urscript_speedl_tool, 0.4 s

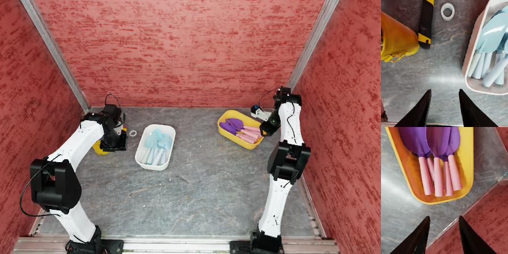R 370 756 594, -2 98 20, 71 -12 69, 47. L -306 762 489, -1 98 18, 100 0 4, 48. Camera 892, 1 78 63, 100 -1 0

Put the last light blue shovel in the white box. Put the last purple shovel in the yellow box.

speedl(in_tool([0.003, 0.001, 0.000, 0.00, 0.00, 0.00]), a=5) # right
rq_move(121) # right
speedl(in_tool([0.001, 0.000, -0.001, 0.00, 0.01, 0.00]), a=5) # left
rq_move(118) # left
